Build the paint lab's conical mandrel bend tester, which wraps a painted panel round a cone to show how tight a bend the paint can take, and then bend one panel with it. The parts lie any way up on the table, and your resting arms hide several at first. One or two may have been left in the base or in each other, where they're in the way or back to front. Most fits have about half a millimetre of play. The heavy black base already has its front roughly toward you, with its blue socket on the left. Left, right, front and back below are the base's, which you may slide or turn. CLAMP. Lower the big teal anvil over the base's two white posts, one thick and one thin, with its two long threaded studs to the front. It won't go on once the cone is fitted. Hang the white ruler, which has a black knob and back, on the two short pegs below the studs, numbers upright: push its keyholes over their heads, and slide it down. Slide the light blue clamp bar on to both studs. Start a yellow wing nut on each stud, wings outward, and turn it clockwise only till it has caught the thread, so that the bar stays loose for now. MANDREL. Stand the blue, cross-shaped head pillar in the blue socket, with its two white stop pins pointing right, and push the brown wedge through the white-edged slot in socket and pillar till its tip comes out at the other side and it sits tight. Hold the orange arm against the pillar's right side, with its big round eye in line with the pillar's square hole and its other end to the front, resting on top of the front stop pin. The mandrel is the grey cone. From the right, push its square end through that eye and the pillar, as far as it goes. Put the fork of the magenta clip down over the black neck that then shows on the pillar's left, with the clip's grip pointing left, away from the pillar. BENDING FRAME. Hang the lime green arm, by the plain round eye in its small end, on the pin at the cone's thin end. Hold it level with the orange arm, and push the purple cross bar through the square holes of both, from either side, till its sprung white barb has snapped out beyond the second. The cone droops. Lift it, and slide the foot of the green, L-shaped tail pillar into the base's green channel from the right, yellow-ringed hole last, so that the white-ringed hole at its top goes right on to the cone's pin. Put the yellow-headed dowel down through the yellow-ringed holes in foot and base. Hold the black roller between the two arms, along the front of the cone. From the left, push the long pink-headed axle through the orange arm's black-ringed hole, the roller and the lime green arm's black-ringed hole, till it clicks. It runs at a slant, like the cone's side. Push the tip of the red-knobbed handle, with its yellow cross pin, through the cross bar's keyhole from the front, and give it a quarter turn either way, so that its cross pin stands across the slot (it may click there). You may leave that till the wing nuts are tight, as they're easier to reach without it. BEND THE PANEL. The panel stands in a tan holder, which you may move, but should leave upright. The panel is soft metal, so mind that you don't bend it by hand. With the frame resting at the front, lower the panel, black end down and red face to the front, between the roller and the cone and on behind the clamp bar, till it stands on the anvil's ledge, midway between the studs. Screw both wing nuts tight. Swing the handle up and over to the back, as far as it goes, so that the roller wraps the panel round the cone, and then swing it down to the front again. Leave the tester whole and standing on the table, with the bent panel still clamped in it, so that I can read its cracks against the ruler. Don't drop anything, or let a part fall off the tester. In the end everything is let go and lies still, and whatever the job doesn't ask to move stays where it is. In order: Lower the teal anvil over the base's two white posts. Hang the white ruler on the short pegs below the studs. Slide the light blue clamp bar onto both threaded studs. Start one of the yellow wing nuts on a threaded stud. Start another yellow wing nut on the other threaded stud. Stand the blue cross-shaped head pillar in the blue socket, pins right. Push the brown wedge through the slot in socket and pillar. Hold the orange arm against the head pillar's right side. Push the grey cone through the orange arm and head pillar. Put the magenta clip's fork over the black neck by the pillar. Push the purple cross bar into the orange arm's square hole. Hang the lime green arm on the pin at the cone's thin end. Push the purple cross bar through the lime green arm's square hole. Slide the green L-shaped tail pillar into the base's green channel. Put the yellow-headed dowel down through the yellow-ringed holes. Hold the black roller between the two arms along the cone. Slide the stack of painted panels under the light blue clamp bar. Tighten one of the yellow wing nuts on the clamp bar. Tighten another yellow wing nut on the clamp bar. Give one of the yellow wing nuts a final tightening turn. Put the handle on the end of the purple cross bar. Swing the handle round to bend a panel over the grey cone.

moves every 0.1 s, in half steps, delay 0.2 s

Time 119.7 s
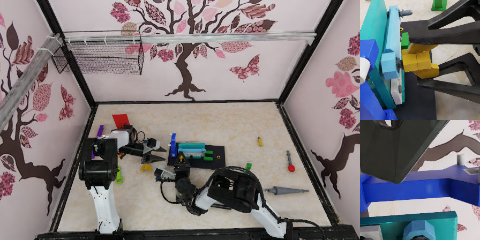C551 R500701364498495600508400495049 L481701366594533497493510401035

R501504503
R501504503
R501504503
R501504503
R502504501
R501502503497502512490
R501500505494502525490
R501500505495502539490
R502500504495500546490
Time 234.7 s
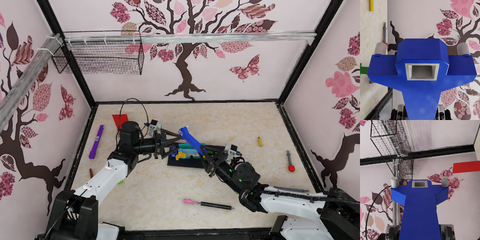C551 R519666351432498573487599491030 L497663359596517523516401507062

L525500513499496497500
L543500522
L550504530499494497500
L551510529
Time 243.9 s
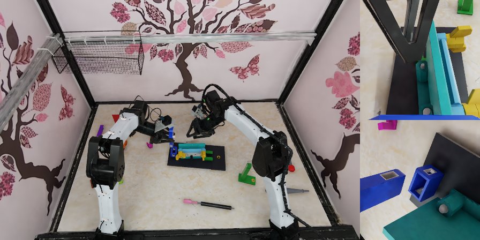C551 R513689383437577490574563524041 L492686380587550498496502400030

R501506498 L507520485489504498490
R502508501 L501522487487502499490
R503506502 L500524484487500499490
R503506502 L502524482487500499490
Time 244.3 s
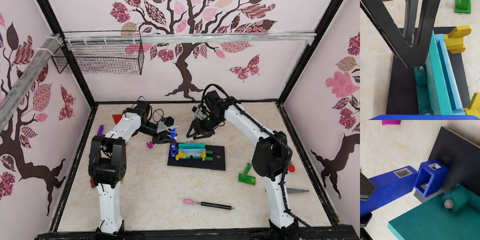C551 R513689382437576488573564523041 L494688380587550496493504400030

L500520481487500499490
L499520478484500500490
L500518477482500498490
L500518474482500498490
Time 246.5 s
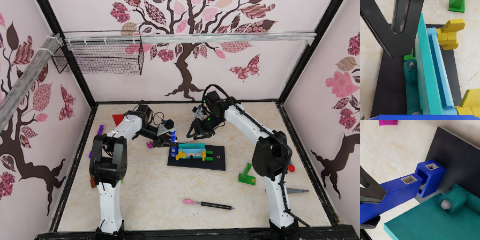C551 R513689382437576488573564522041 L494692378587549493493497400030

L496500507
L497500505
L497500505
L497500505
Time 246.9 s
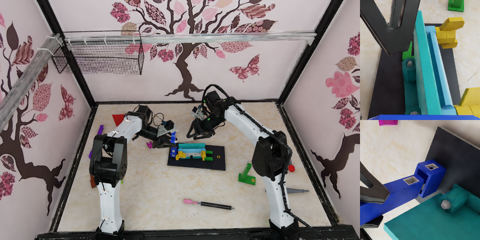C551 R513689382437576488573564522041 L494692378587549493493497400030

L497500505
L498500503
L498500503
hold
hold
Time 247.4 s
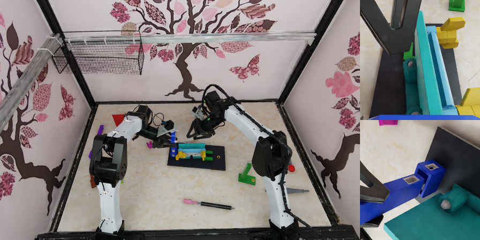C551 R513689382437576488573564522041 L494692378587549493493498400030

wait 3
L498500503
L497500505
L498500503
hold
hold
L501498503
L501498503
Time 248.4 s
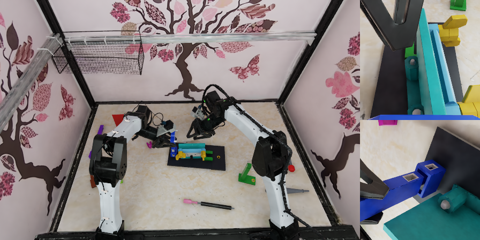C551 R513689382437577488573564522041 L493693378587549493493498400030

L501498503
L501498503
L501496503
L501496503
L501496503
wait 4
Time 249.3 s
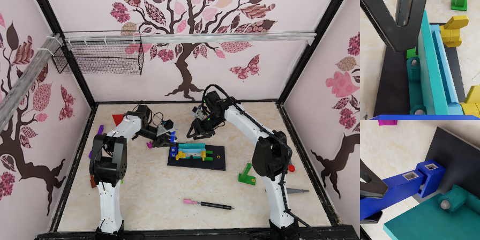C551 R513689382437577488573564522041 L494692379587548494493499400030

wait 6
L499506497
L499512497
L499512497
L499514497
L499514497
L499514497
L500512496
L500510496
L500510496
L499508495
L500504496
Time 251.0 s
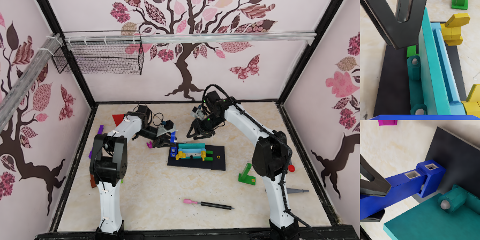C551 R513689382437577488573564522041 L494694379587548494493499400030

hold
hold
hold
L499506502
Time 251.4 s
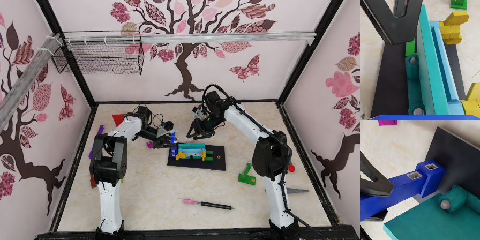C551 R513689382437577488573564522041 L494694379587548493493499400030

L500512504503500499490
L500518504
L501524503
L501524503
L501524503499500502490
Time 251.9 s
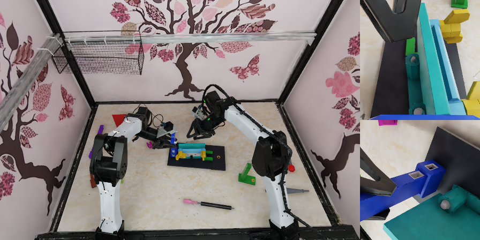C551 R513689382437577488573564522041 L494695379588548494493499400030

L499522502
L499524502
L500520500
L500520500
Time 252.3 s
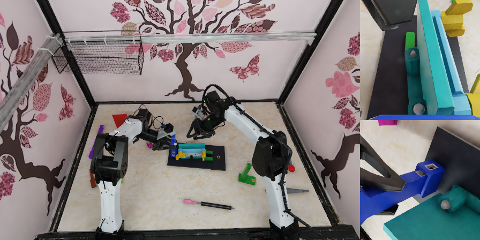C551 R513689382437577488573564522041 L494698379588548494493499400030

L500520500497500501490
L500518500
L500514500
L500508500
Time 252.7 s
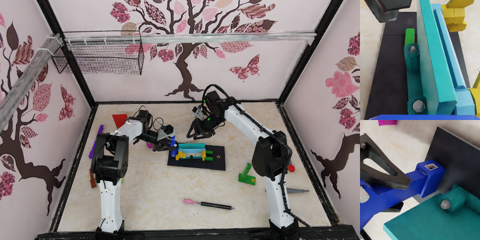C551 R513689382437577488573564522041 L494701379588548494493499400030

L500506500
L500506500
L500506500
L498506499
L500506500
L500504500
L498504499
L500504500
L500504500
L500504500
L500504500
L500502500
L499500502
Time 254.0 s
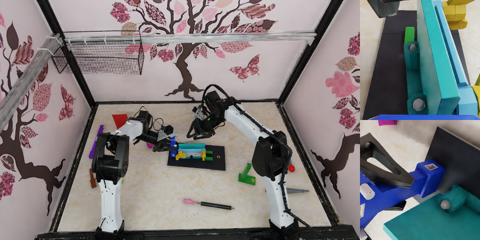C551 R513689382437577488573564522041 L494701379588547493493499400030

L499500502500500500514
L500500500500500500511
L500500500502500501510
L499494502
L501490503
L499490502
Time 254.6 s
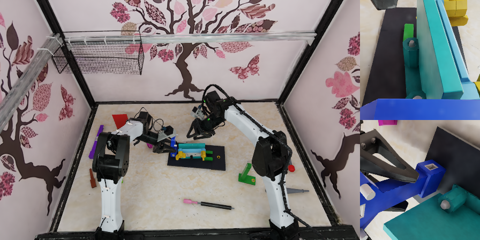C551 R513689382437577488573564522041 L494703379588547493493497400040

L499490502
L500490500
L500490500
L500490500
L500490500
L500490500
L500492500
L500494500
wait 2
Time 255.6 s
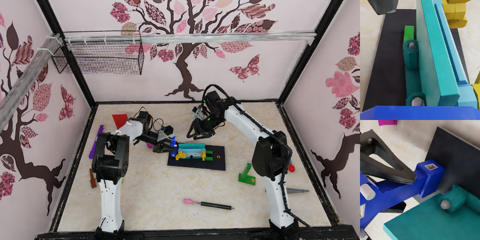C551 R513689382437577488573564522041 L494702378588547493493499400040

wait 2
L485494493500504500500
L469484486502508501500
L447478491495502504510
L430472504488494509510
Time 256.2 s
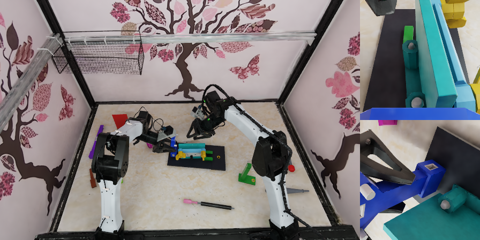C551 R513689382437577488573564522041 L493702378588548493492499400040

L425474511481484516505
L431476514480478521500
L435496503473472526500
L434506497469468528500
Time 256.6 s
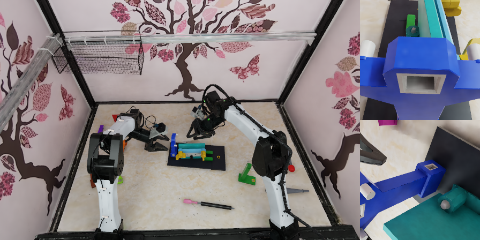C551 R513689382437577488573564522041 L483698379586551495496496400049

L428512496466464529500
L424520491462460528500
L420524489460458527500
L420522489460456527500
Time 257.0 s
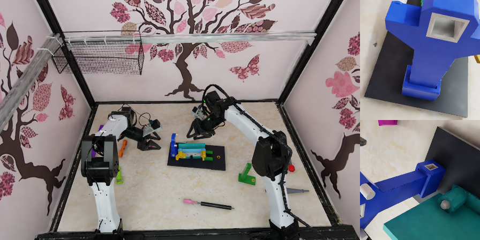C551 R513689382437577488573564522041 L475697380580560500510488401049

L421518487463456526500
L422516485466456526500
L422514483467456524500
L422514483468456525500
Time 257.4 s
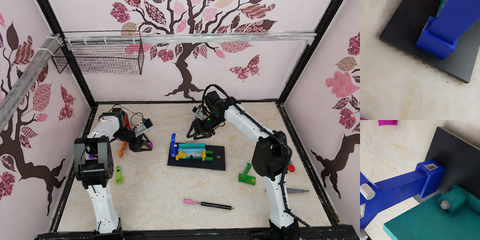C551 R513689382437577488573564522040 L462701380569572506535474410049

L423512481468454525500
L422512478469454523500
L421512475469454523500
L422512474470452522500
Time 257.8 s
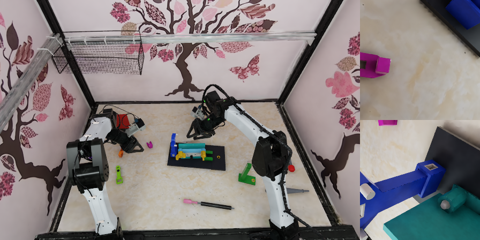C551 R513689382437577488573564522040 L451702379559580510556469423049

L422512471470452522500
L423510469470452522500
L423508469473452521500
L425508466473452521500
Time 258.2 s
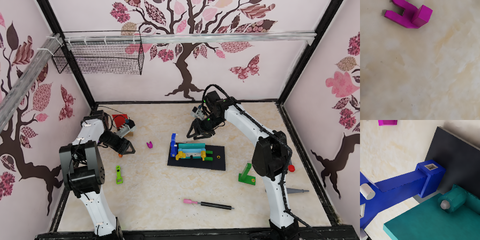C551 R513689382437577488573564522040 L440703376547587512575468442049

L425508461473450521500
L425506461475450522500
L426506460475450522500
L426504457475450522500
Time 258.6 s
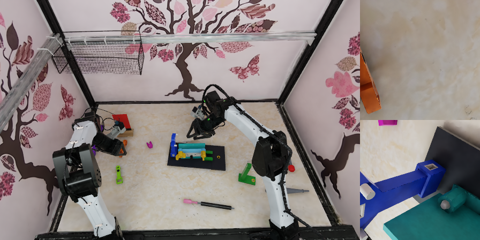C551 R513689382437577488573564522040 L429703372536593513589471464049

L427504455478448521500
L428504454478448521500
L430502450478448521500
L429500452479448522500
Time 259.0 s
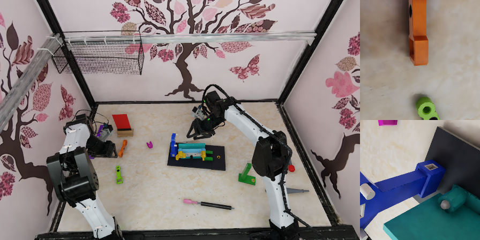C551 R513689382437577488573564522040 L418703367523597511597478488049

L431500448479448522500
L432500447479448522500
L436498447480450521500
L441498447484454518500
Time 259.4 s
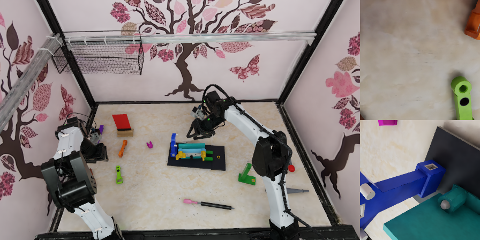C551 R513689382437577488573564522040 L409703362513599509599486510049

L458500458487466513500
L465504462487472511500
L469510467486476508500
L471512466486476508500
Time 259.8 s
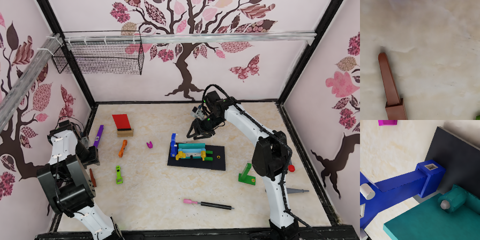C551 R513689382437577488573564522040 L401702355502600505594496533049

L474516470488480504500
L479518478491484504500
L480518483495488504500
L482520491495492504500
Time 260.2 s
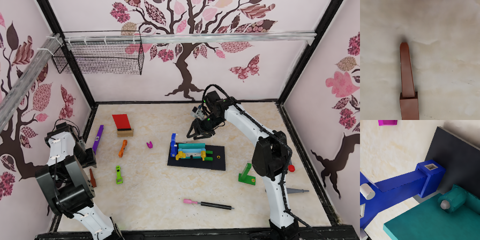C551 R513689382437577488573564522040 L398703352500600502591499541049

L483522497497494505500
L482520503499494506500
L484518500498494503500
L487514499496494502500
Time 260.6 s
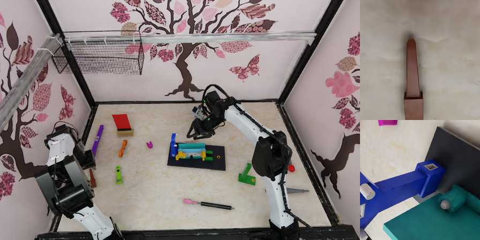C551 R513689382437577488573564522040 L397704351500600501590500543049

L488512497496496502500
L487512494495496504500
L487512494493496503500
L490512494495496501500
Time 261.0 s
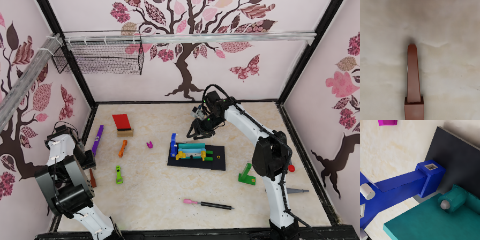C551 R513689382437577488573564522040 L397705351499600502590500543049

L491512495495496501500
L493512496
L497510498
L498506499
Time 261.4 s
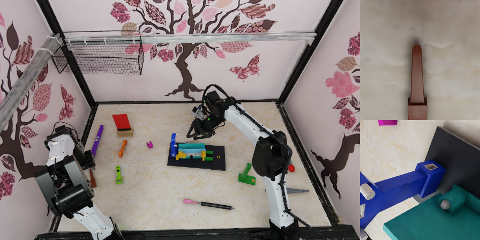C551 R513689382437577488573564522040 L396706351498600501590501544049

hold
hold
hold
L495516509503500502500
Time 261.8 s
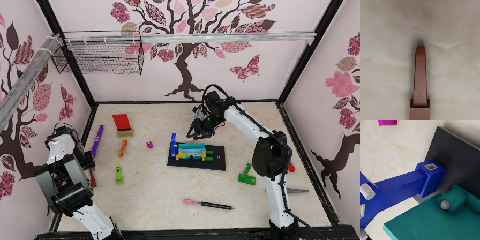C551 R513689382437577488573564522040 L395707350498600500589502545049

L491534515508500502500
L494550510504500500500
L498552503
L501544503
L500526504
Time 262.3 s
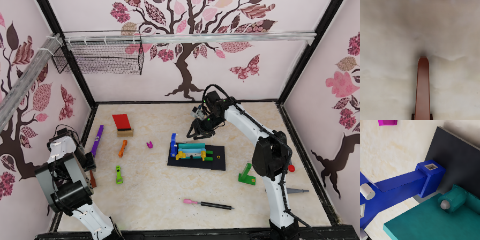C551 R513689382437577488573564522040 L394712351498600501589502545049

L500520504
L500518504502502501500
L503522499
L504522498498500499500
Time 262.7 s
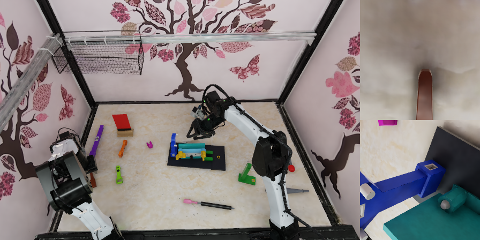C551 R513689382437577488573564522040 L394716351497600501589502545049

L505522496
L504520498498502499500
L505518499
L505512499
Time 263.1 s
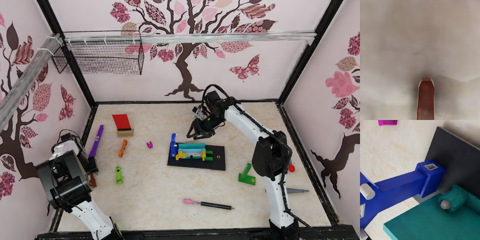C551 R513689382437577488573564522040 L394719351497600501589502546049

L505508499
L505504499
L505504499
L505504499
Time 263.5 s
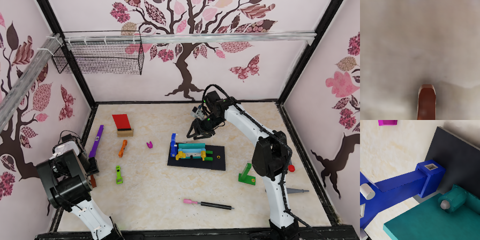C551 R513689382437577488573564522040 L394721351497600501589502546049

L505504499
L505504499
L505502499
hold
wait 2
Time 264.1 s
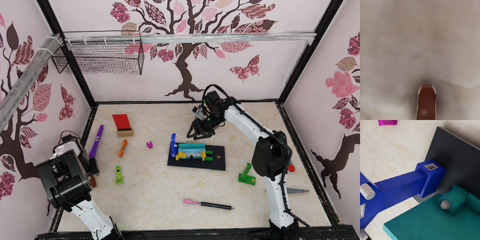C551 R513689382437577488573564522040 L395721350498600500589502546049

hold
L500500500500500500460
L500500500500500500460
L500500500500500500470
L500500500500500500487
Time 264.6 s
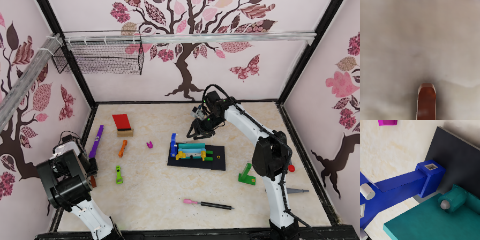C551 R513689382437577488573564522040 L395721350498600500589502546022

L500500500500500500488
L500500500500500500488
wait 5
R499490502508510491500 L498470503502500501490
R498480503515522483500 L499440506503500502490
R500466504521532480500 L522430525513496494490
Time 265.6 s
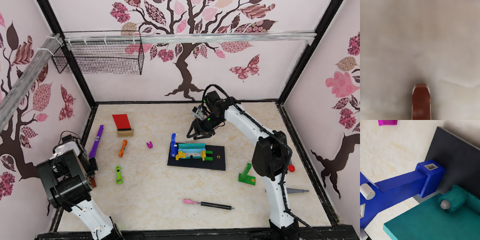C551 R513690382437577488574564522040 L395721350498600500589502546013

R494442506529536483500 L543424545524490487490
R494440513530532490500 L547436543525488485490
R493446512529534492509 L560444551526488481490
R492456505529534492509 L565448558530486478490
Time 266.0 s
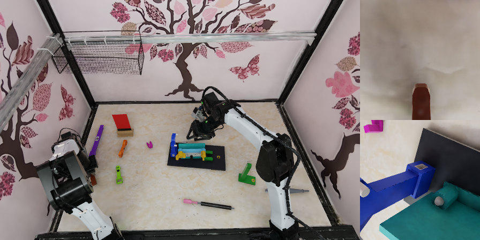C551 R513687380445583500582554518040 L397716352501600503588498547013

R489462498527534491505 L566448564531488477490
R485448491529534494500 L573442565534488474490
R486438492534534498500 L578440564534488471490
R488436488533536499500 L583438564535490470490
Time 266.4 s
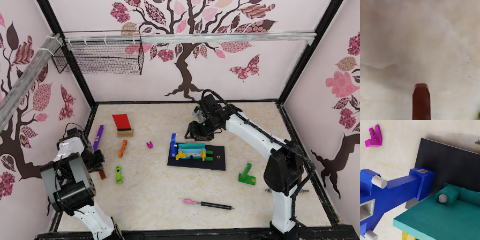C551 R512683376451586515587547513049 L407713358510599512585485550013

R493446500529530502500 L566446550528492477490
R492444498530530504500 L567448543525494475490
R495446490531530503500 L573446538524494472490
R495440478534532502500 L588442540527496467490
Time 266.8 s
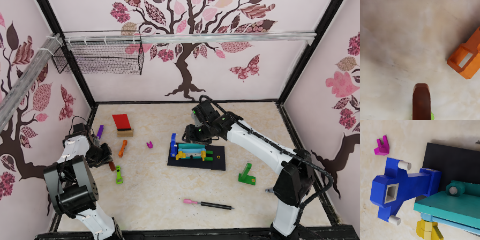C551 R509677371456585530590543509049 L417708364521595523581470550013

R491440488530524504500 L569446533523498474490
R495436490533526508500 L570442531522498471490
R499438490535528507500 L576438530523500470490
R502438478538530507500 L590430529524502465490
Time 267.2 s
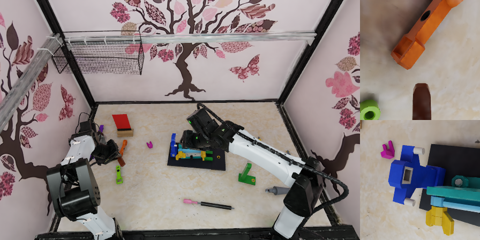C551 R507672364461582542591540507049 L427704368531591529576458549013

R497442486533524508500 L573438523521502473490
R499440495533526511500 L570436519520502470490
R502442497535528512500 L575436515518504467490
R503444488538530511500 L589428512518506462490
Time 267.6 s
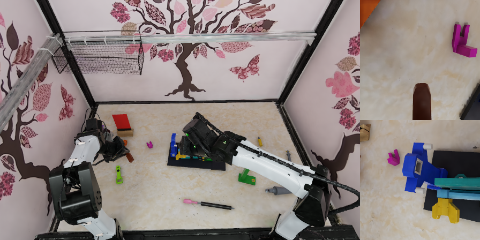C551 R506668357465576554592538506049 L437699370541585533571447546013

R495442478541528513500 L599420507518510459490
R496440484543528514500 L599416502516510458490
R499442490543530517500 L597416498516510458490
R494456480542526516500 L594418492513512459490
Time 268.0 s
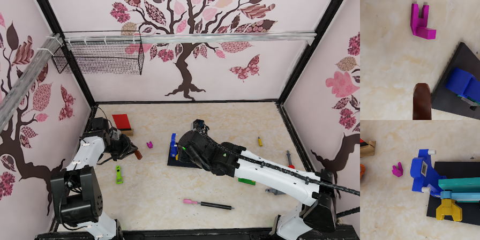C551 R505664351469568566593537505049 L448694370553577535564437543013

R485466467539522517500 L594418485513516459490
R481472465535518516500 L584420486513516463490
R480478460532512517500 L584420478513518463490
R479482457527510517500 L582420473512518465490
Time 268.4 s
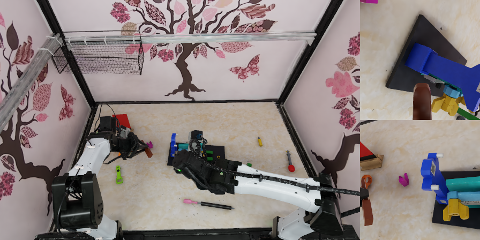C551 R502664344471557577593536508049 L461688369566568533556427539013

R482486456526506516500 L576424471511518467490
R483478471520506517500 L566426472510518469490
R488478488516508519500 L555434475511516471490
R491474499512510519500 L548440475508514475490
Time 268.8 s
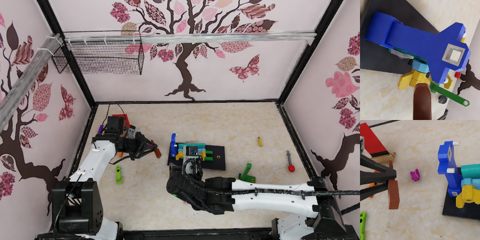C551 R497667334468549581592536514049 L472682365576559528550420535013

R492478502510508518500 L544444478509514477490
R493480500509508515500 L538444481511514478490
R495484501509508512500 L530450485511510481490
R495488509507508511500 L524454487509510482490
